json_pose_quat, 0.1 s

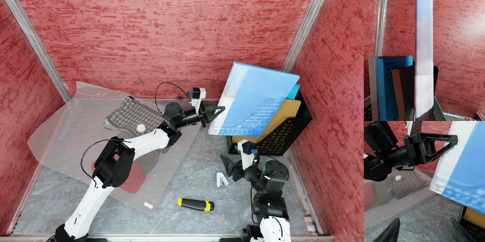R 269 -240 213, 85 49 -17, 50 -87 -1, 60. L 430 -217 282, 15 -95 29, -98 -9 19, 20. Camera -127 -60 872, 64 -1 -77, 0 -100 1
{"right": {"position": [0.269, -0.240, 0.213], "rotation": [0.170, -0.739, -0.193, -0.622], "gripper": 0.060}, "left": {"position": [0.430, -0.217, 0.282], "rotation": [0.581, 0.489, -0.340, 0.555], "gripper": 0.020}}

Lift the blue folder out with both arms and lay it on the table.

{"right": {"gripper": 0.059}, "left": {"position": [0.426, -0.183, 0.282], "rotation": [0.587, 0.483, -0.336, 0.557], "gripper": 0.008}}
